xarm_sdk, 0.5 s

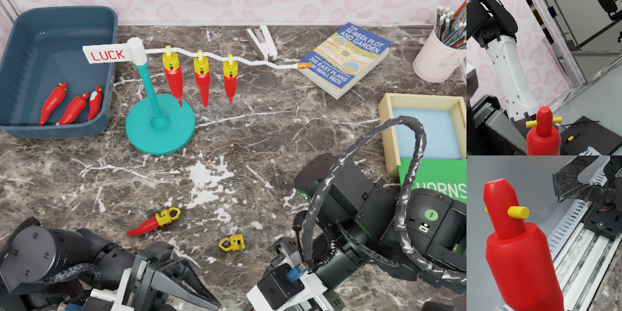R 32 -29 216, -52 72 -45, 83 56 -6, 18. L 23 37 260, -44 -89 13, -81 32 -49, 38. Camera -2 3 716, 46 1 -89, 1 -100 0
right.set_servo_cartesian([32.3, -28.6, 216.2, -172.5, -62.8, 117.3])
right.set_gripper_position(168)
left.set_servo_cartesian([23.2, 37.4, 260.3, -74.6, -59.7, 140.6])
left.set_gripper_position(361)

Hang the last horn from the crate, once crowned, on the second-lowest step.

right.set_servo_cartesian([20.7, -31.6, 234.2, -173.6, -65.4, 120.2])
right.set_gripper_position(0)
left.set_servo_cartesian([23.2, 37.4, 260.2, -74.6, -59.7, 140.6])
left.set_gripper_position(357)
